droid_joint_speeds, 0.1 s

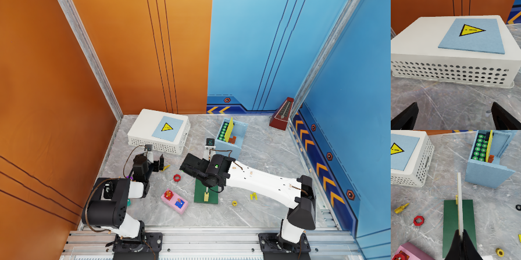R joints 66 103 98 -68 40 64, 252 9 227, 69 -5 -72, -7 -100 0, 5. L joints -3 89 20 45 1 5, 379 289 85, 92 -4 -39, -8 -99 -7, 94. Camera -127 61 900, 64 0 -77, 0 -100 0

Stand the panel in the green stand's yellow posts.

[0.00, -0.01, 0.01, 0.00, 0.00, 0.00, 1.00, 0.00, 0.00, 0.00, 0.00, 0.00, 0.00, 0.00]
